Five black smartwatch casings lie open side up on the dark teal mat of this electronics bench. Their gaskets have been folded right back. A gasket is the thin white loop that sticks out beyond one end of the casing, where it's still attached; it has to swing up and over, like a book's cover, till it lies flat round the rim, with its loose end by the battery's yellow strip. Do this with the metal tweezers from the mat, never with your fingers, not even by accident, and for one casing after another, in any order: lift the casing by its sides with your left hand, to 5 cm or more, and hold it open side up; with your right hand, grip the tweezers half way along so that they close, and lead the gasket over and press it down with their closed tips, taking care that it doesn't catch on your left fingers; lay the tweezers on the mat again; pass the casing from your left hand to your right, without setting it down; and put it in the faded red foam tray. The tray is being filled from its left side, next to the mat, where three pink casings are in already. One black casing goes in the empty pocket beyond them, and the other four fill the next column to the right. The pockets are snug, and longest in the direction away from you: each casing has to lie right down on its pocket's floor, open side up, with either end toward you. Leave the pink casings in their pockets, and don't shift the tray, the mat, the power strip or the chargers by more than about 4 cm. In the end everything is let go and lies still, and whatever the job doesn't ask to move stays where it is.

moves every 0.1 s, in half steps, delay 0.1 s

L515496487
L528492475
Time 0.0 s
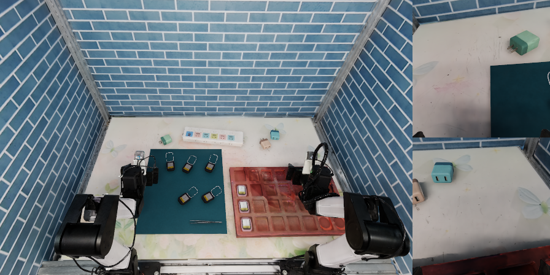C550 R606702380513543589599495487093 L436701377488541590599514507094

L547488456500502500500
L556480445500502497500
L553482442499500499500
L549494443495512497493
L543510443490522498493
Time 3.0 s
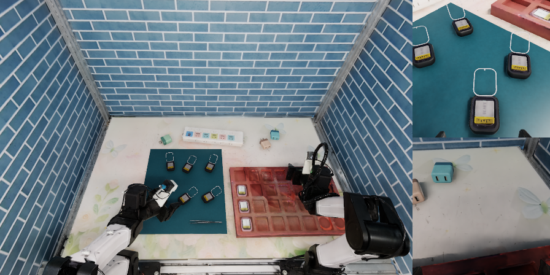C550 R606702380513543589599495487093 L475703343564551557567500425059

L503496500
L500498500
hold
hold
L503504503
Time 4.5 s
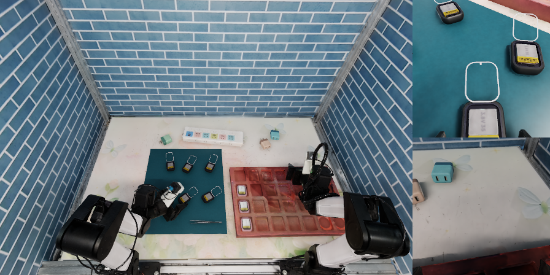C550 R606702380513543589599495487093 L480716347567551554563499422059

L500508500
L496508496
L496508493
L496510490497496500494
L495514488496496501494
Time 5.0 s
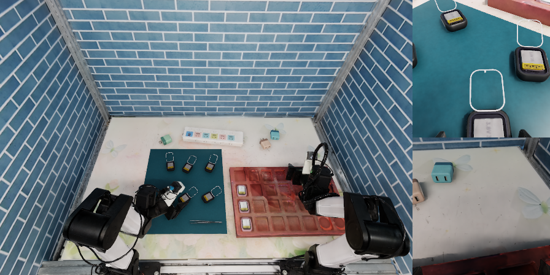C550 R606702380513543589599495487093 L480715348567548556563502422056

L494516487493496501487
L495512488494496502487
L498506494497498500487
L499504499499498501487
L499500501500500500487
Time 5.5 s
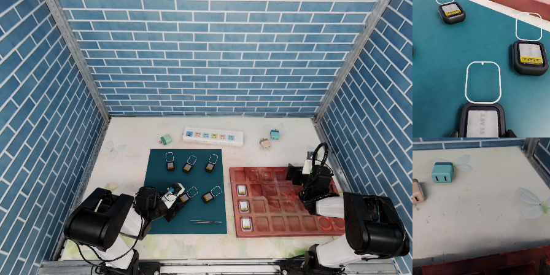C550 R606702380513543589599495487093 L480717347567550556564500423038

L499500501500500500487
L499500501500500500494
L500500500500500500494
L500500500500500500494
L500500500500500500504
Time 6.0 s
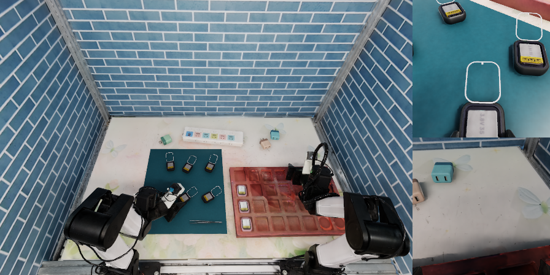C550 R606702380513543589599495487093 L480717347566550556564500423037

R489500494499494499500 L499488501
R481500487499490499500 L500474500
R458500473497478497494 L499446499
R441496461496468496494 L500422500
R438494466496466496495 L500432500
R430496463496460496492 L504448496491508502500
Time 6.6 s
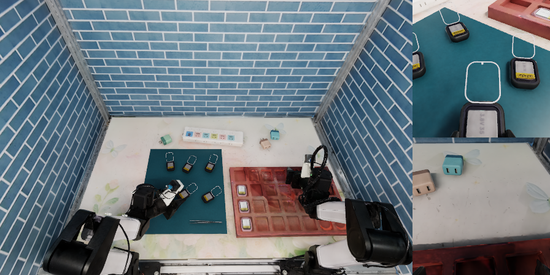C550 R602702376507545589600494495087 L480706348567546558564503424037

R422504457493456495494 L505468490483516505500
R428508457492460497500 L506478489484516503500
R423504456492456494493 L513474494491528502500
R421506453490454495494 L520480496496540501500
R429510453490460495500 L519484497497538500500
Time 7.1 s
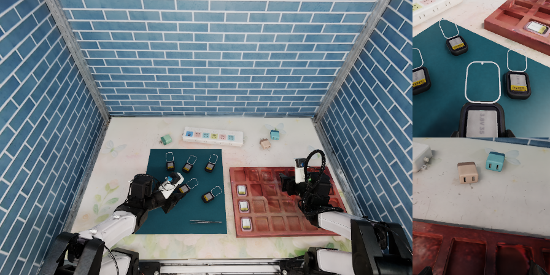C550 R589700369486547587598491521075 L480700349570550550558500418037

R425512449490458495493 L524484497500544500500
R421514444489456494494 L527482495501550499500
R431514452490460495500 L526480496503544497500
R428512449490458495494 L524478497503546497500
R426514443488456495494 L526480490502550496500
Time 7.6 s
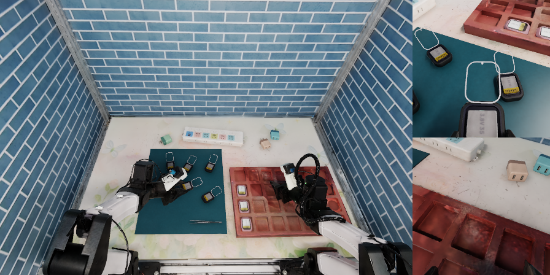C550 R576700362467551580590490543066 L484698351579552533538500408037

R434510449490460495500 L522482491500544494500
R430506448492458497493 L520482490500544494500
R427506447490456495494 L521482484498546494500
R432502453492460497500 L519480488498540494500
R431496455495460497493 L515482484499534493500
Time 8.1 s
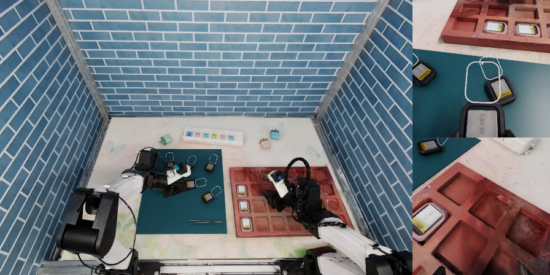C550 R564703353452556567577491563057 L487697354583553515517501401037

R428488454497458497494 L511484477496528493500
R434486462499462499500 L510484478495522491500
R433484460499460499494 L510484484495516491500
R429486456496458498494 L508484485495510491500
R434488459496462498500 L507482486495508491500
